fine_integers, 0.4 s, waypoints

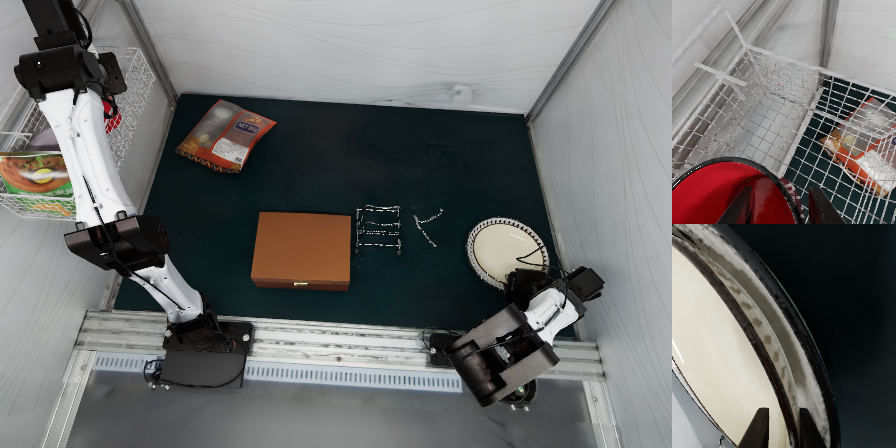R 170 -406 46, 57 5 -82, -82 5 -57, 18. L 394 498 412, 62 45 -65, 48 -87 -14, 36. Camera -158 10 927, 46 2 -89, 6 -100 1
16972,-40582,4584,-18127,18849,-5215,1812,39362,49788,41189,-25206,-5643,-10953,3589

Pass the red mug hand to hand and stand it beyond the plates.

15565,-39646,5601,-18257,18880,-4475,1839,39253,49214,40033,-25454,-5524,-10622,3644
